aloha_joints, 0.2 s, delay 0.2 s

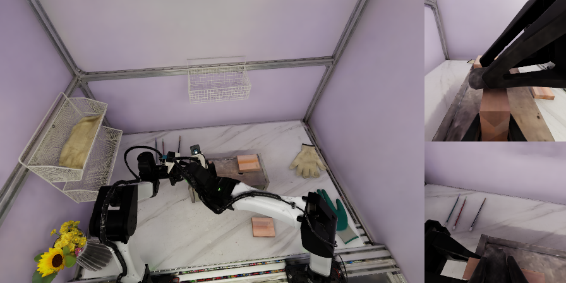R joints 57 111 91 -14 43 20, 375 88 231, 89 16 -42, 21 -98 7, 22. L joints -4 113 54 50 85 8, 376 114 180, 2 -100 -2, -100 -2 0, 21. Camera -50 55 882, 63 -4 -78, -8 -100 -2
[-0.065, 1.975, 0.949, 0.873, 1.491, 0.148, 0.22, 0.998, 1.940, 1.585, -0.238, 0.742, 0.354, 0.24]

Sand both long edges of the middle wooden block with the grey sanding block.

[-0.068, 1.976, 0.949, 0.854, 1.492, 0.152, 0.00, 1.000, 1.956, 1.571, -0.200, 0.685, 0.370, 0.00]
